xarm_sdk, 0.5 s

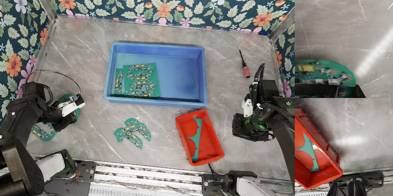R 170 -293 154, -1 1 -100, -17 -99 0, 18. L 192 333 38, 19 -30 -94, -76 -65 5, 21. Camera -10 16 824, 38 2 -92, 10 -99 2
right.set_servo_cartesian([170.3, -292.9, 153.6, -179.8, 0.7, -9.7])
right.set_gripper_position(159)
left.set_servo_cartesian([191.9, 332.6, 38.3, 176.8, -20.5, -48.0])
left.set_gripper_position(188)

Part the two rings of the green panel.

right.set_servo_cartesian([170.1, -292.9, 153.6, -179.8, 0.8, -9.7])
right.set_gripper_position(164)
left.set_servo_cartesian([216.7, 330.4, 10.8, 179.2, 0.8, -44.3])
left.set_gripper_position(135)
